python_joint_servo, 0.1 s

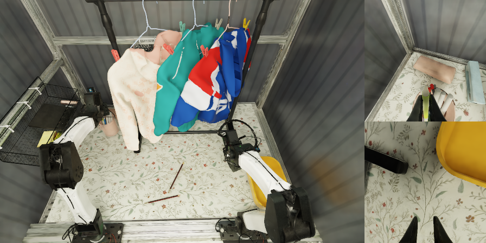R joints 10 75 49 -45 17 80, 277 -302 98, 35 -23 -91, -90 -34 -27, 21. L joints 3 110 88 -14 -18 -7, 549 391 201, 76 36 -54, 38 -92 -9, 7. Camera -125 -58 889, 64 0 -77, -2 -100 -1
right.servo_j([0.173, 1.307, 0.849, -0.785, 0.304, 1.397])
right.gripper.move(0.021)
left.servo_j([0.054, 1.912, 1.541, -0.236, -0.320, -0.119])
left.gripper.move(0.007)

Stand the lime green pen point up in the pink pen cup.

right.gripper.move(0.022)
left.servo_j([0.051, 1.909, 1.464, -0.110, -0.328, -0.129])
left.gripper.move(0.000)
